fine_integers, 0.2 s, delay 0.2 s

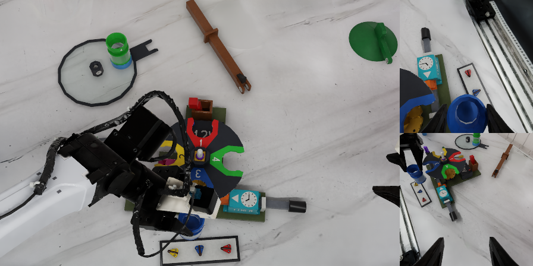R 199 -282 221, 41 66 -63, 85 -52 1, 54. L 160 23 118, -26 -63 -73, -94 33 5, 44. Camera -10 16 853, 41 -1 -91, -1 -100 1
19885,-28189,22115,-21897,-12313,-10484,5402,16027,2258,11763,14322,-19905,5124,4421

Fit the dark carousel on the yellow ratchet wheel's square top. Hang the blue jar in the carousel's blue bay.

19799,-28084,22204,-21783,-12198,-10568,5468,17225,1601,12568,13859,-20024,5818,0
